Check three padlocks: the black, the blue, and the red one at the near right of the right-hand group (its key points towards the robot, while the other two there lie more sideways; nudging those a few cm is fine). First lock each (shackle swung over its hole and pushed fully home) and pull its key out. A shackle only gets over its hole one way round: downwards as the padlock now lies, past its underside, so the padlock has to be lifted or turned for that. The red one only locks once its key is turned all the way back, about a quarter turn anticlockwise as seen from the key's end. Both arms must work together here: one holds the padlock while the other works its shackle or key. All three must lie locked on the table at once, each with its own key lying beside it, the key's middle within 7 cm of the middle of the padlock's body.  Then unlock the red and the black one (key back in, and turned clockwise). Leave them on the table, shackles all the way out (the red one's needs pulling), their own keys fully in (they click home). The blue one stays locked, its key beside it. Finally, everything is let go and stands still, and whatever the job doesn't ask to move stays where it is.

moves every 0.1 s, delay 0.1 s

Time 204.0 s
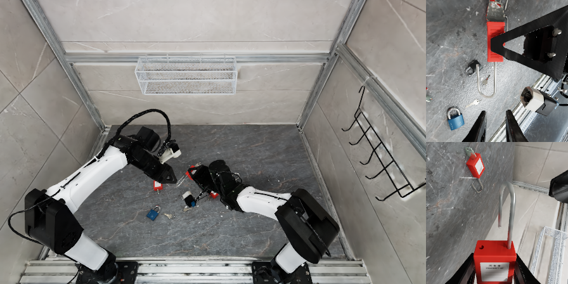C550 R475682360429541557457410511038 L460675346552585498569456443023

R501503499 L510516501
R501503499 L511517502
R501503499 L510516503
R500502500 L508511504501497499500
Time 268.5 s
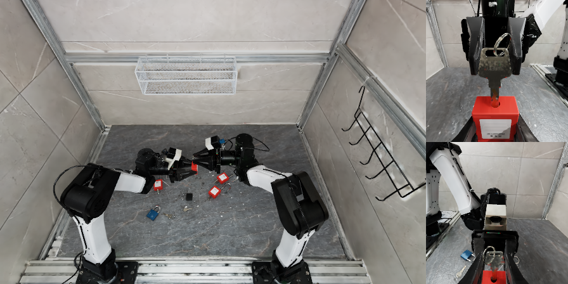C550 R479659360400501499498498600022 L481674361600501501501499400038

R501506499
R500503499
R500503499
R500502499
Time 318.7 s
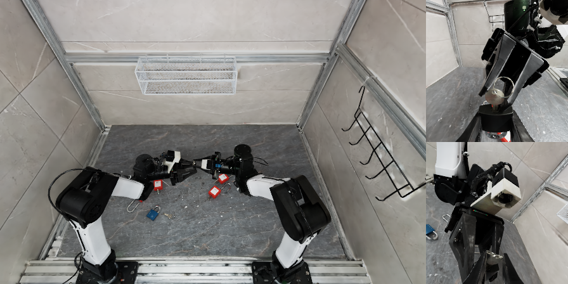C550 R479665360401504516511446584016 L480674361599500515515500401032

R500503500 L500503500
R500502500
hold
hold
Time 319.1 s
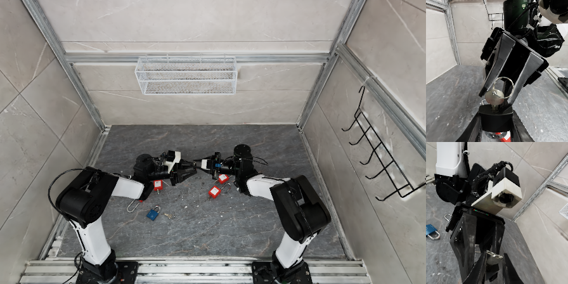C550 R479666360401505515510448585016 L480674361599501514514499401032

hold
hold
R500500500500500500522
R500500500501500500522
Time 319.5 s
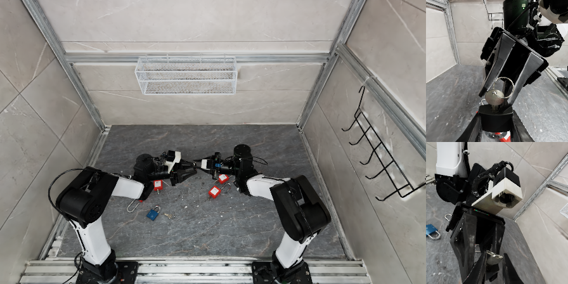C550 R479666360401505515510448585020 L480675361599501514514498401032

R500500500501500500516
R499502498 L500497501
R499502498 L500497501
R499502498 L500497501
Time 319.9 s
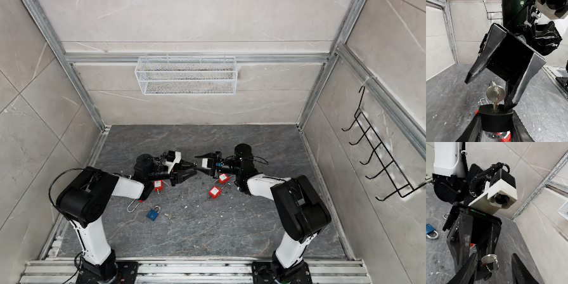C550 R479665361401505516511448584036 L480675361599501513513497401032

R499502498495497499500 L500497501
R499502498490495498500 L500497501
R499501498483492497500 L500497501
R499501497478489497500 L501497500
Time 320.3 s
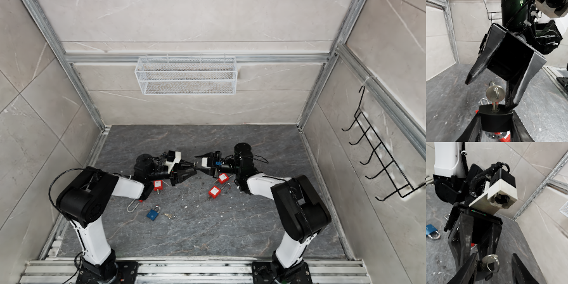C550 R479665361401507514509453588036 L480675361599501514514498401032

R500501497474488497500 L501498500
R500501496473487497500
R500500495472487496500
R501499495472487496500 L500501498
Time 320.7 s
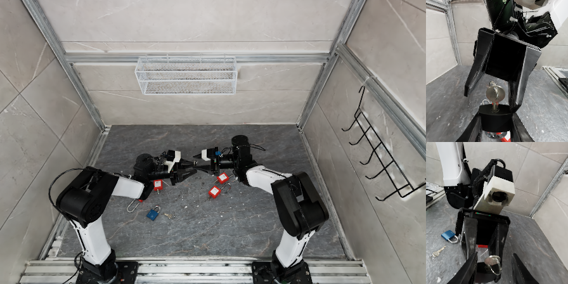C550 R478666361401512499496476597036 L480674362599500515515499401032

R502498496476489497500 L500502497
R503497496480491498500 L500503497
R503496496488494500500 L500503497
R503491498495496501500 L500504498
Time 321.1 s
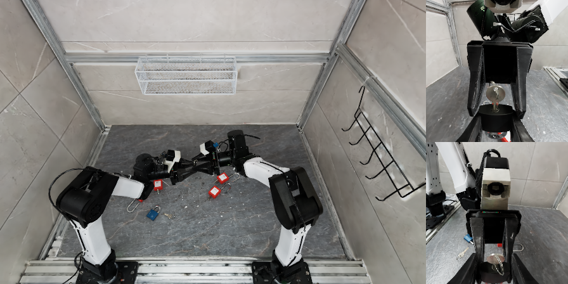C550 R478669360402515488488500599036 L480673362599500515515500401032

R503488499500497502500 L500504498
R502487500501498503500 L500504499
R502487500503498503500 L500504499
R502487500503498504500 L499503500
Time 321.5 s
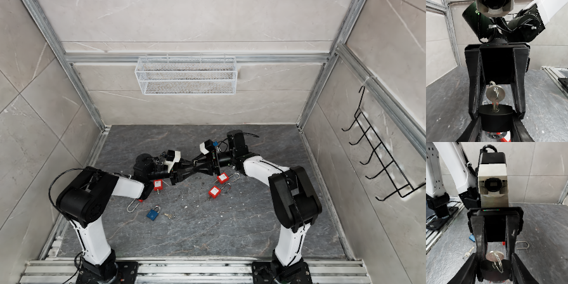C550 R478669360402516487488503599036 L480673361599500514514500401032

R502488500504498504500 L499503500
R501488500504498503500 L499503500
R500490500504499502500 L500503500
R499492501503499502500 L500503500
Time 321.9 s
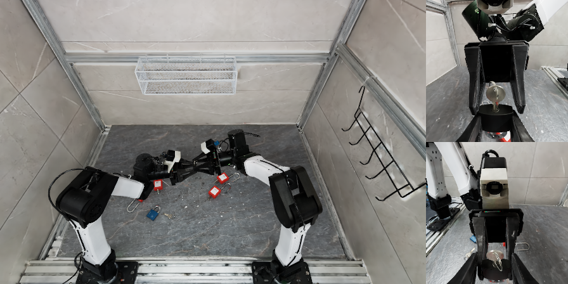C550 R478667360402514486486502599036 L480674361599500514514499401032

R500494501 L500503500
R500496501
R500498502
R500499502
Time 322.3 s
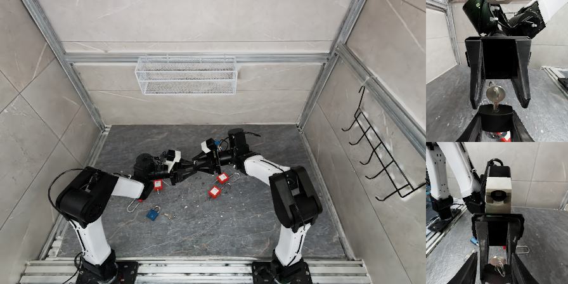C550 R478666360402513485485501599036 L480674361599501515515498401032

hold
hold
R500499501501501499493
R500499501500501499493
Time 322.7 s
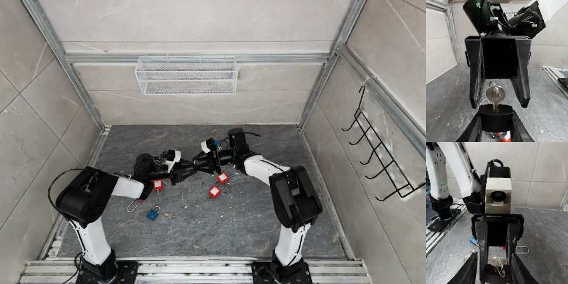C550 R478666360402513485485500599033 L480674361599501515515498401032

R500500501500501499486
R500501500500501499486
R500502500500501499486
R500501500500501499489
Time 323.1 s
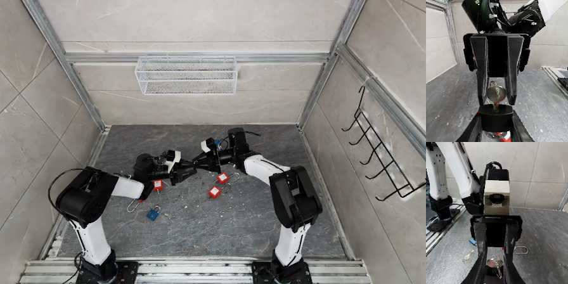C550 R478665360402513485485500599016 L480674361599501515515498401032

R500501499500501499490
R500501499500501500494
R501501500500500500494
R501501499500500500494
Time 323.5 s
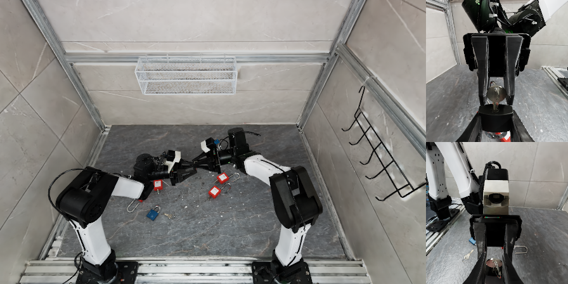C550 R478665360402513486486500599016 L480674361599501515515498401032

hold
hold
hold
hold
hold
R500502500
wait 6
R500505500498500499490
R499509500496501498490
R500512500495502497490
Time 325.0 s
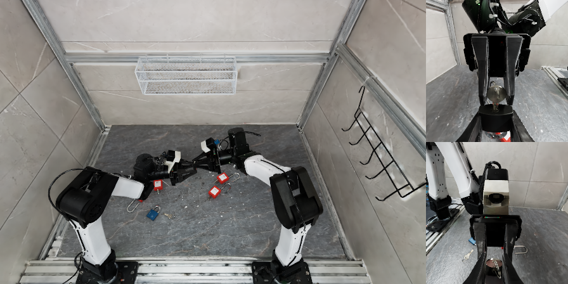C550 R478665360402513486486499599016 L480674361599500514514499401032

R500515500494502497490
R500517500493502494490
R499519501493503492490
R500521501492503493490 L500497501
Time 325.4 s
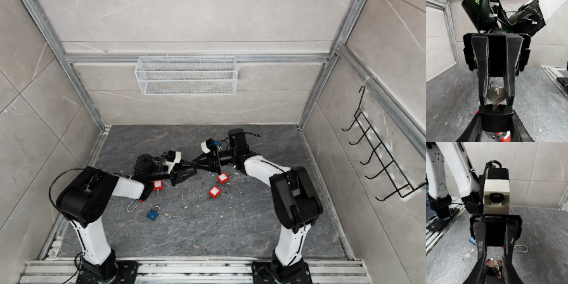C550 R478667360402514486486501599016 L480675361599501514514497401032

R500522501491503495490 L499496501
R501523501491503497490 L499495502
R501526501490503499490 L499495502
R501528501490503497490 L499494502503499499490
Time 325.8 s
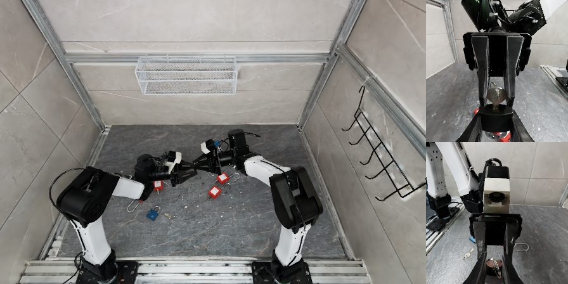C550 R478667360402514487487501599016 L480676361599502514514496401032

R500529501491502494490 L499493502504499499490
R500528501491502491490 L499492502504499499490
R500528501491502490490 L499492502504499499490
R499522501493501494490 L499492502503499499490
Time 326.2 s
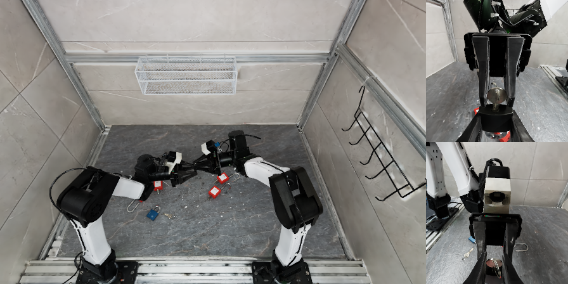C550 R478668360402514487487500599016 L480676360599502513514496401032

R499515501495500498490 L499492502503499499490
R499506502497500500490 L499493502
R498499502499499501490 L499493501
L500495500
